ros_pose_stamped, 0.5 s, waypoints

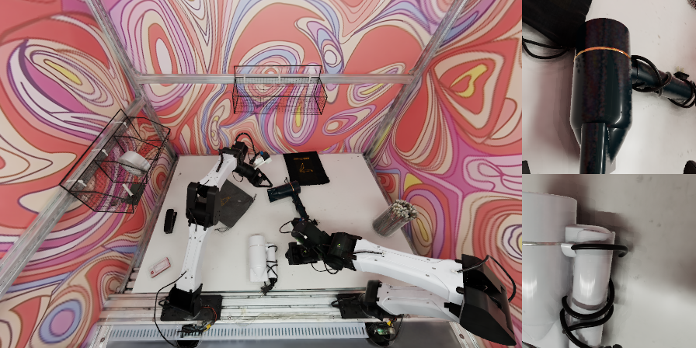R 146 -35 88, 16 49 -86, 14 -87 -47, 0. L 470 36 106, -9 -80 -59, -82 -28 51, 89. Camera -60 62 799, 64 0 -77, -1 -100 -1
right_pose: {position: {x: 0.1459, y: -0.0351, z: 0.0878}, orientation: {x: -0.963, y: -0.049, z: -0.098, w: 0.248}}
right_gripper: {position: 0.0000}
left_pose: {position: {x: 0.4697, y: 0.0356, z: 0.1059}, orientation: {x: 0.782, y: -0.431, z: 0.170, w: 0.417}}
left_gripper: {position: 0.0888}

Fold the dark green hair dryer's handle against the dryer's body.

left_pose: {position: {x: 0.4698, y: -0.0081, z: 0.0650}, orientation: {x: 0.784, y: -0.431, z: 0.164, w: 0.415}}
left_gripper: {position: 0.0885}
